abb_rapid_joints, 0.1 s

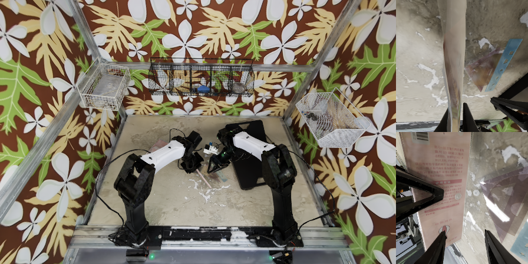R joints 28 122 94 -68 -43 -11, 284 -20 81, -40 55 -73, 43 -59 -68, 49. L joints -34 107 78 -52 19 -70, 285 52 80, -6 -34 -94, 58 -78 24, 12. Camera -103 56 882, 63 0 -78, 1 -100 1
T_ROB_R: MoveAbsJ [27.9,122.4,94.0,-68.1,-42.6,-11.3], vmax, fine, tool0;
T_ROB_R: g_MoveTo 49.1;
T_ROB_L: MoveAbsJ [-33.9,106.9,78.3,-52.2,19.4,-70.3], vmax, fine, tool0;
T_ROB_L: g_MoveTo 12.5;

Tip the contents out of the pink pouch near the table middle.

T_ROB_R: MoveAbsJ [27.0,122.7,94.2,-68.3,-42.3,-11.2], vmax, fine, tool0;
T_ROB_R: g_MoveTo 50.3;
T_ROB_L: MoveAbsJ [-31.7,99.2,75.5,-55.7,20.3,-66.4], vmax, fine, tool0;
T_ROB_L: g_MoveTo 0.0;
